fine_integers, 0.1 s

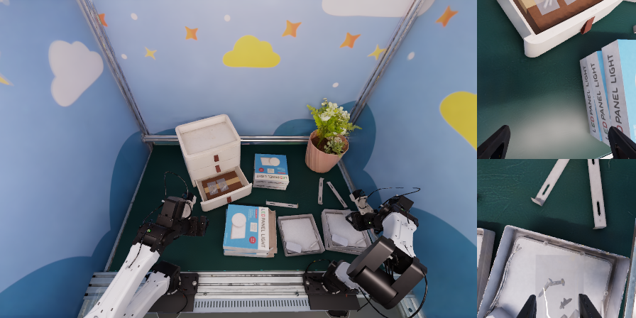R 221 -433 114, 49 12 -86, 21 -98 -2, 38. L 188 215 149, 49 -33 -81, -20 -94 26, 92. Camera -127 59 897, 65 -1 -76, 0 -100 1
22127,-43338,11387,-29458,-3039,-7897,3750,18816,21484,14853,27176,-1731,7713,9157

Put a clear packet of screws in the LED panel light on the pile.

22489,-43830,11109,-29112,-3576,-8798,1011,18834,21477,14864,27173,-1733,7719,9280
